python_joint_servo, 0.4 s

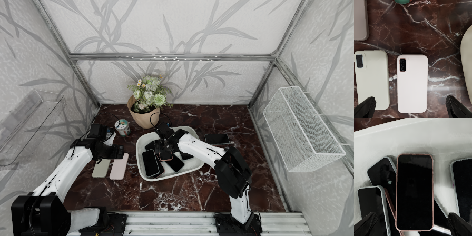R joints 47 115 90 -41 5 37, 339 32 92, 35 24 -91, 17 -97 -19, 87. L joints 0 77 56 -49 1 0, 290 300 114, 32 -2 -95, 0 -100 2, 87. Camera -60 -28 847, 62 0 -78, 0 -100 0
right.servo_j([0.816, 1.999, 1.567, -0.711, 0.088, 0.648])
right.gripper.move(0.087)
left.servo_j([0.004, 1.346, 0.971, -0.864, 0.025, -0.003])
left.gripper.move(0.087)

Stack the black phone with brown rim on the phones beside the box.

right.servo_j([0.794, 2.074, 1.542, -0.589, 0.077, 0.639])
right.gripper.move(0.088)
left.gripper.move(0.088)
